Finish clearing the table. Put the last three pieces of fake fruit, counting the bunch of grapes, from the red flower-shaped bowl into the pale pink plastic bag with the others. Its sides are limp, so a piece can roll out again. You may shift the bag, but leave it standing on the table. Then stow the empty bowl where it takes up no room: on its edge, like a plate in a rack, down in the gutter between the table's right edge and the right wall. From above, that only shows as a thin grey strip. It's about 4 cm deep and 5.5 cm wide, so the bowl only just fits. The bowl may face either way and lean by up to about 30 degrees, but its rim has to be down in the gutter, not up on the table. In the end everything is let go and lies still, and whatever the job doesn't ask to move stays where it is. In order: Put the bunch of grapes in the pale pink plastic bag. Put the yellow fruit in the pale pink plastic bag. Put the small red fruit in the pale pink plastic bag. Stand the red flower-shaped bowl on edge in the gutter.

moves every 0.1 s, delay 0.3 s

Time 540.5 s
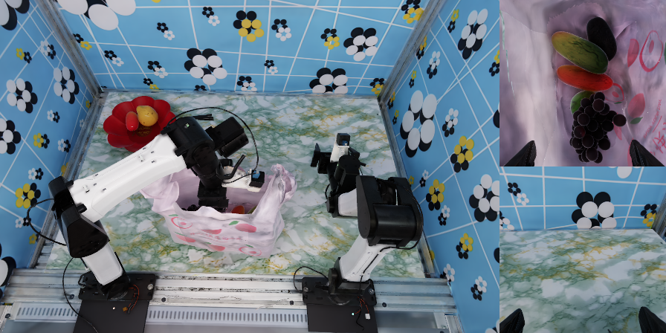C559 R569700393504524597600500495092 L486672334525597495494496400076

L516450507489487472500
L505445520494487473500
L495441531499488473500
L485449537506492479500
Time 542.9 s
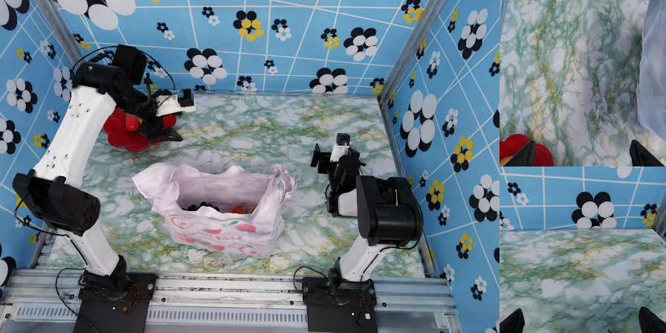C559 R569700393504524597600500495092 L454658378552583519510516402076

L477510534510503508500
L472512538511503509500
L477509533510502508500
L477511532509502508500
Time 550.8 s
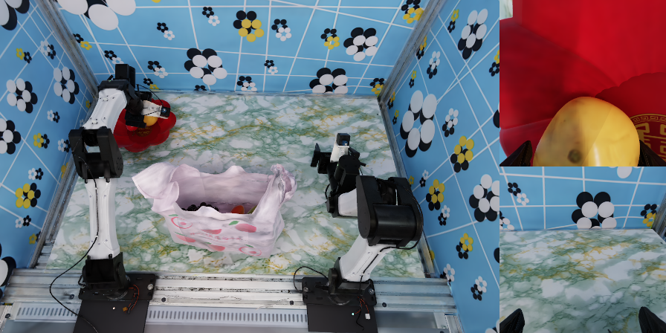C559 R569700393504524597600500495092 L406717439504591541485541410079

L500500499499500500490
L500500498499500500490
L500499498499500500490
L500499498499500500495
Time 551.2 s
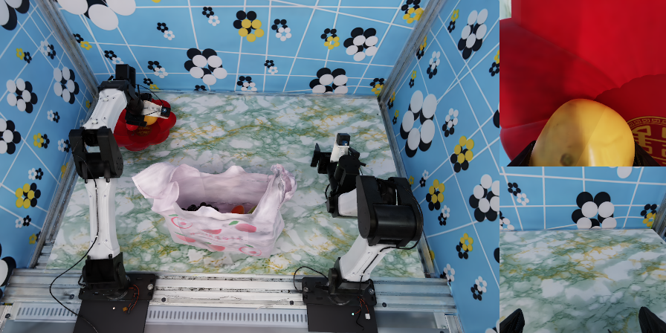C559 R569700393504524597600500495092 L406718439504591541485541410071

L500499498499500500495
L499499498499500500495
L500499498499500500505
hold
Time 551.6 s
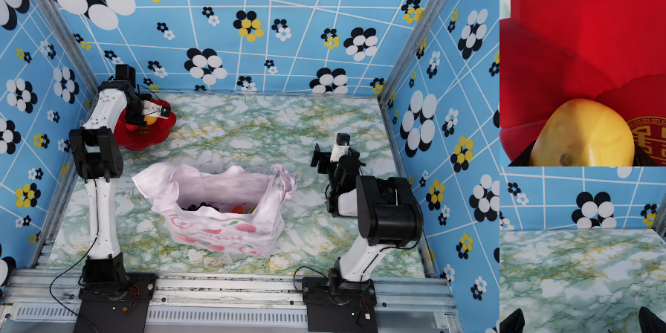C559 R569700393504524597600500495092 L406718439504591541485541410071

hold
hold
hold
hold
hold
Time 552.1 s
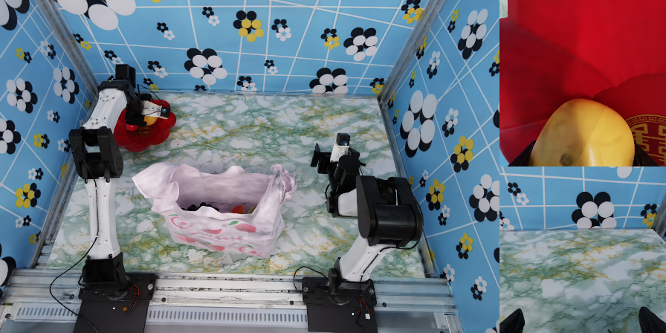C559 R569700393504524597600500495092 L406718439504592540485540410071

L500477495
L499454488
L503434480502500499500
L507414476504500498500
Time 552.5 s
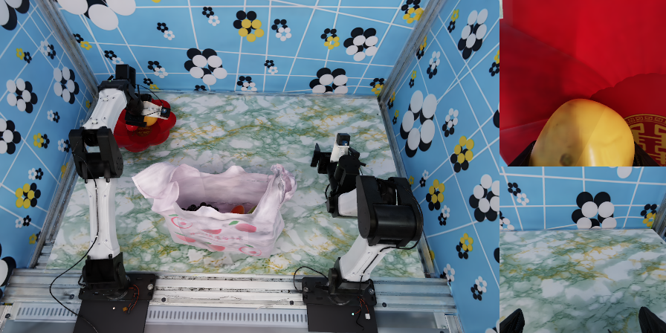C559 R569700393504524597600500495092 L406718438504592539485539409071

L506423484506500498500
L514427479505501495500
L521438472502501492500
L531441461499501489500
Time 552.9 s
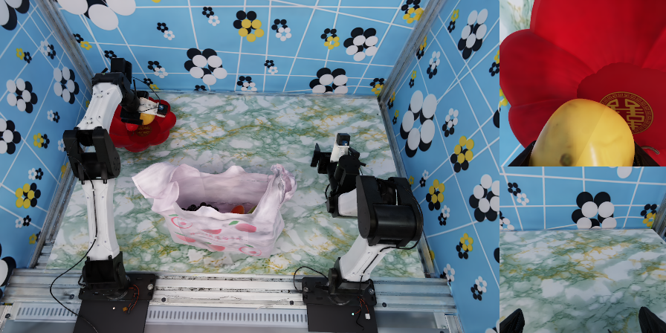C559 R569700393504524597600500495092 L407702432504593538486538409071

L538437457499501486500
L543438453499501484500
L546444451498501483500
L542457454497500484500
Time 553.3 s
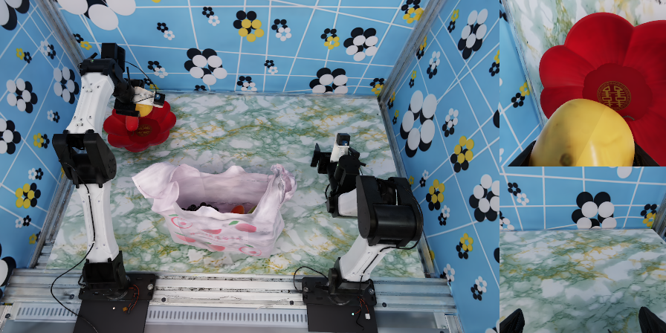C559 R569700393504524597600500495092 L413686423510592538488539409071

L539466459496500485500
L535472464496499487500
L525479474498499489500
L525480474498499490500
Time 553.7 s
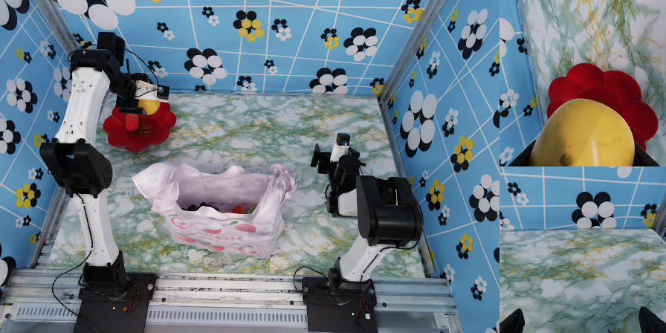C559 R569700393504524597600500495092 L426671410522591535492538408071

L527477472499499489500
L532473468499500488500
L527475474500500489500
L527475473500500489500
